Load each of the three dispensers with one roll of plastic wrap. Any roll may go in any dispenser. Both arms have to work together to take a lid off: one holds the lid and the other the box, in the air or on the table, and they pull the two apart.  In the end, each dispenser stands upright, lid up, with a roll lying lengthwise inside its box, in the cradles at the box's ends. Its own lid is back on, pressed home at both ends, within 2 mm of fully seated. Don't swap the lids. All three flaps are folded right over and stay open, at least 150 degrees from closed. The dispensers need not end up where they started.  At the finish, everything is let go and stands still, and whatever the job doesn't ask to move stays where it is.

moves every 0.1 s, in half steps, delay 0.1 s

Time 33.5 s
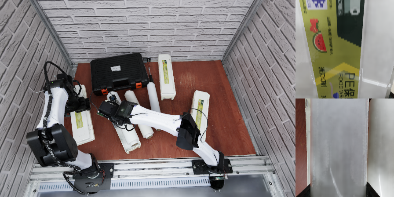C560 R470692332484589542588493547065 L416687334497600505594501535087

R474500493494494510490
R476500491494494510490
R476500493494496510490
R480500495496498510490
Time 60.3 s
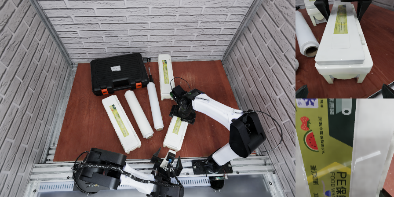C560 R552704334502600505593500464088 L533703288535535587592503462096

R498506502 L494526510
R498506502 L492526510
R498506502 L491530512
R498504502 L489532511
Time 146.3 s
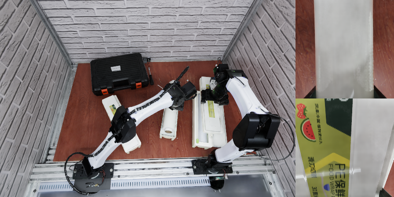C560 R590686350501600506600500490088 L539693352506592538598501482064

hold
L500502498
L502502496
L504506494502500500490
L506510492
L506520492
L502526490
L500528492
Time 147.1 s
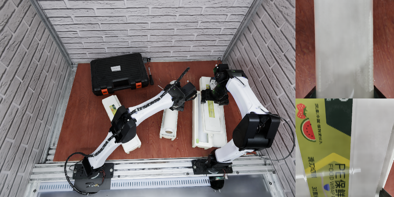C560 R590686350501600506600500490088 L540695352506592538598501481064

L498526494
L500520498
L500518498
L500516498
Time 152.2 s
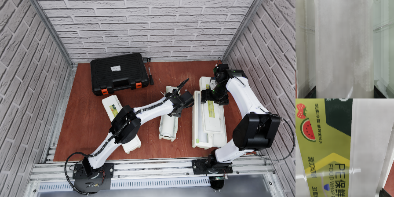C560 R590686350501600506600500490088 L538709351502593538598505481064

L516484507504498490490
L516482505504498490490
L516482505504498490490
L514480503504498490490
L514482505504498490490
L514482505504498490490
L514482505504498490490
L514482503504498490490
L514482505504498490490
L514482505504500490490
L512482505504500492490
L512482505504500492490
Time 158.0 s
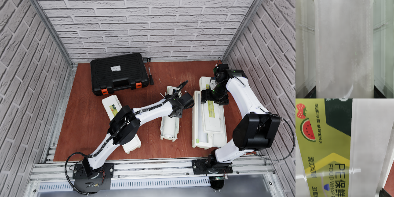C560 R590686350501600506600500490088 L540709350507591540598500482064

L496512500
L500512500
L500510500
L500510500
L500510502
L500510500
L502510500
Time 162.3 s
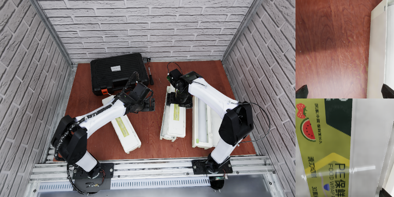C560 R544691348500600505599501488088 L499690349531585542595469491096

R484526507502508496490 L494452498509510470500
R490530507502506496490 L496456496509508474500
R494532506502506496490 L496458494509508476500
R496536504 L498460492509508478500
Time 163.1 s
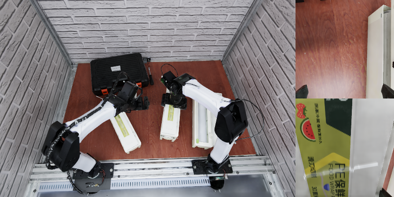C560 R540696349500600507599501484088 L495689350540581542591461490096

R508528500 L508464492509506486500
R506522500 L508464492509506486500
R506518500 L508468494509504488500
R508518498 L506478498506502492500
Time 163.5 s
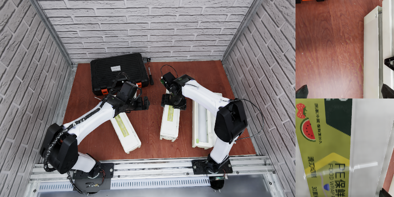C560 R540697349500600507599502484088 L496685349544578544589457487096

R508518498 L504492500
R508518498
R506516498 L498504498
R504510498
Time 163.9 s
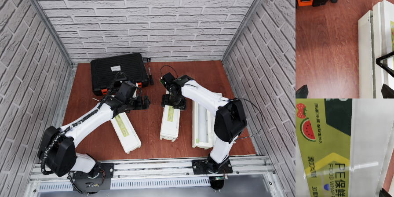C560 R540699349502600506599499484088 L496684349546577545589456485096

R502504500
hold
hold
hold
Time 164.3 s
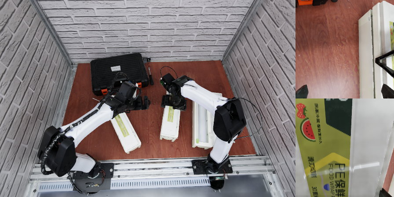C560 R541700349502600506599499483088 L496684349546577545589456486096

hold
R496502496500498502490
R492504492
R492504492
R494500496
R496500502
R498504502
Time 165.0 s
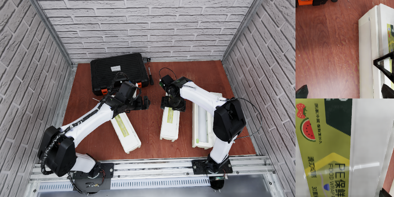C560 R540701348503600506599498485088 L496684349546577545589456486096

R498508500
R498512500
R498516502
R500520498
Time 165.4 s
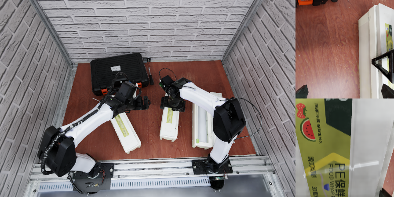C560 R540702348502600507599499484088 L496684349546577545589456486096

R500516498
R500520496
R500524496
R500530496
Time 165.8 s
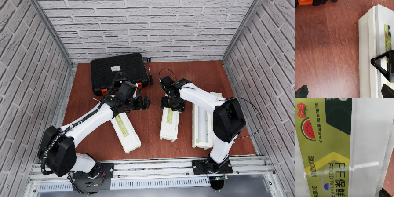C560 R540703348502600507599500484088 L496684349546577545589456486096

R500530496
R500532496
R500532496
R500532496
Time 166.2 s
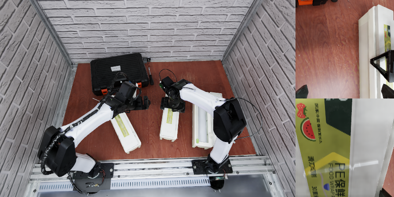C560 R540704348502600508599500484088 L496684348546577544589456486096

R500532496494498502490
R500532496488498503490
R500532494484498503490
R498532494484498503490
R498532494486498503490
R498530494492498502490
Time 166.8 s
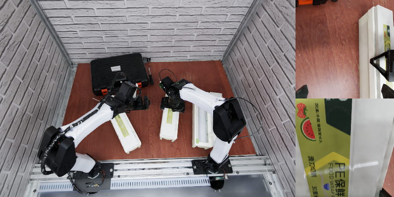C560 R540704349501600507599500484088 L496684348546577544589456486096

R498528494498498502490
R498528494
R500528496
R500528496
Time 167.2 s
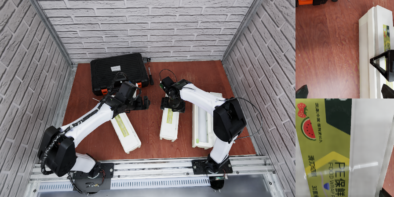C560 R540704348501600508599500484088 L496684348546577544589456486096

R500528496
R500528496
R500528496
R500528496
R500528496
R500528496
R500528496
R500528496
R500528496
R500528496
R500512496 L492500496494496504500
R500496496 L481502489490490506500
R500496496496500502514 L463504478479480513500
R498494496496500502510 L447500473475472519500
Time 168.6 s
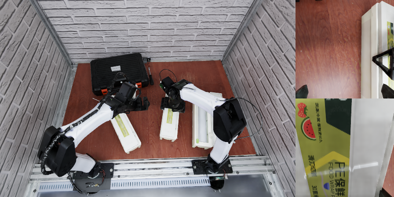C560 R540704348501600508599500484088 L494686346542581541590458491096

R498484498496498502510 L435498469471466523500
R498472498 L426502462467464524500
R496460502504498500500 L420508458465462526500
R496454504512500499500 L418510456463460528500
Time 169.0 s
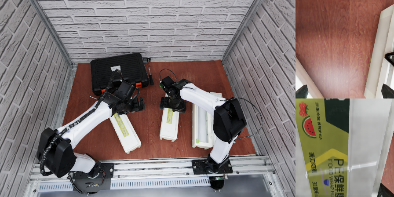C560 R540702349501600508599500484097 L486686342528590534594467511096

R498462504528500495500 L418510454462460530500
R498464508542500494500 L418512452460462530500
R499468512552500495500 L418518452458462532500
R499472524554502495500 L422522452458464532500
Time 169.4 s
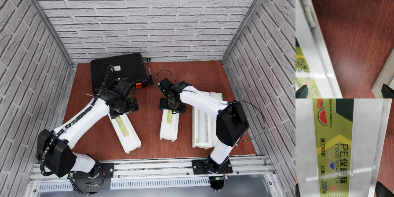C560 R539700346506598520599497487097 L476685336513596523593479532096

R496476532546504498500 L438522459465472526500
R496474534538506500500 L452526466473478523500
R497474530532506502500 L461530474479484519500
R497474524528504503500 L467532480481486517500
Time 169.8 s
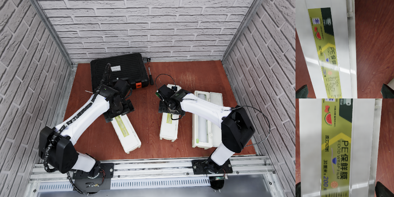C560 R539700349509592537599496486097 L469687332503599512589492545096

R499474518524504503500 L469536482481488515500
R499474516518502505500 L473532483483492513500
R499474514514502505500 L477534483485496513500
R497476512510502504500 L481534485487498511500
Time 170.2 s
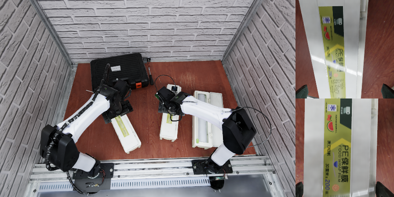C560 R539700349510590542599496485097 L467689331501600510588494548096

R500478508510502504500 L483538487489498511500
R500482506508502504500 L487538489490498509500
R500488504 L486536493492498510500
L488528495494498510500
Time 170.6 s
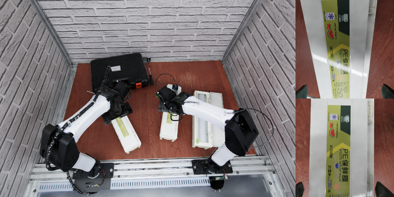C560 R539697351508589545599499484097 L467692330500600508588496548096

L488524495494498510500
R500504498 L488520495494498510500
L488520493492498510500
L488520491492498510500
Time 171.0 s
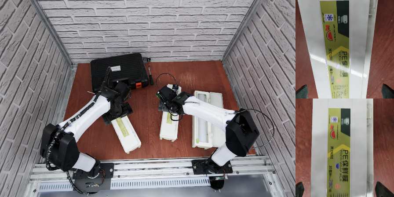C560 R539697351508589546599499484097 L467693330500600508587496548096

L488518491492498508500
L490510492494500506500
L494502494
L496500496
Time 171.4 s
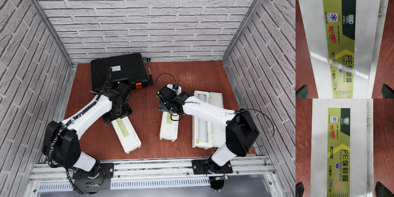C560 R539697351508589546599499484097 L466695330497600506587500549096

L498500496
hold
hold
hold
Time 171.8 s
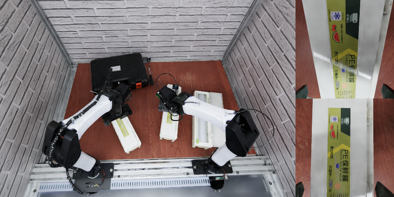C560 R539697351508589546599499484097 L465695329496600504587502549096

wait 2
L500516502500502502500
L500536502498502504500
R498510502500498502489 L500536502498502504489
R498516502500498504489 L502526504500502502489
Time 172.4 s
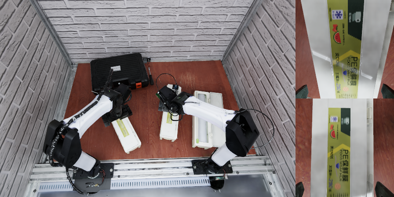C560 R539697351508589546599499484092 L464699328494600501587505549092

R498516502500498504494 L504512508504502500494
R496510504 L502512504
R494502506500498506472 L502512502502502500472
R494502506500498504472 L500512502502500500472
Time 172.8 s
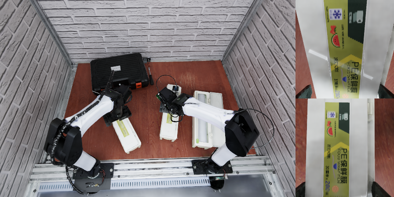C560 R539699350508588546599500484073 L465699329494600503587503549073

R496502504498498504485 L498512500500500502485
R498504502498500504488 L500512500500502502488
R498502502498500504488 L500512500500502502488
R496502502498498504488 L498512500500500502488
R494502500500498508490 L498510500498500506490
R496500502501498512490 L498510500496500510490
R496498502503498522490 L498506500491502518490
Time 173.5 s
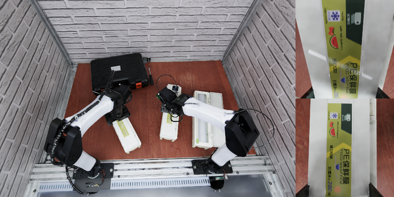C560 R539699350506588546599502484071 L465699329494600503587504549071

R496496502503498528490 L500504500487502527490
R498496502504498532490 L500502500484502531490
R498496500504498532490 L500502500482500533490
R498496500503498530490 L500502500484500531490
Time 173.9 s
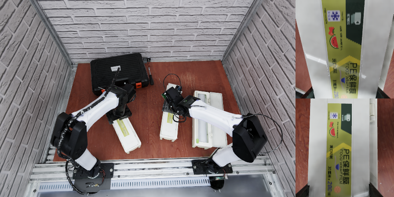C560 R539697350491587549597518485071 L465697329481598496586518548071

R498496500503498528490 L500502502485500529490
R496498500499498514490 L500504502493502516490
R496498500498498504490 L500504500498502506490
R500496494495498482527 L504500502509502486527
